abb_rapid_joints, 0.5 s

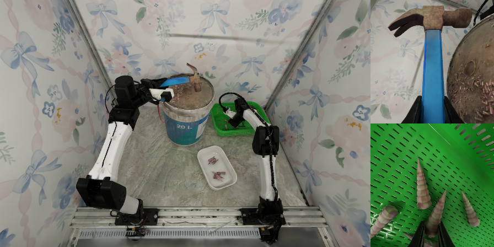R joints 3 146 127 -50 1 -40, 581 -277 25, 37 0 -93, 64 -73 26, 16. L joints -6 85 94 -10 37 75, 430 160 479, 72 -69 -2, -21 -19 -96, 25. Camera -119 78 884, 63 -1 -78, 0 -100 1
T_ROB_R: MoveAbsJ [3.3,145.7,127.4,-49.5,1.3,-40.3], vmax, fine, tool0;
T_ROB_R: g_MoveTo 15.8;
T_ROB_L: MoveAbsJ [-5.6,85.2,94.0,-9.7,37.3,74.8], vmax, fine, tool0;
T_ROB_L: g_MoveTo 24.6;

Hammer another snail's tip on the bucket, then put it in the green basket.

T_ROB_R: MoveAbsJ [3.0,146.0,128.0,-49.7,-0.3,-40.3], vmax, fine, tool0;
T_ROB_R: g_MoveTo 29.7;
T_ROB_L: g_MoveTo 0.0;
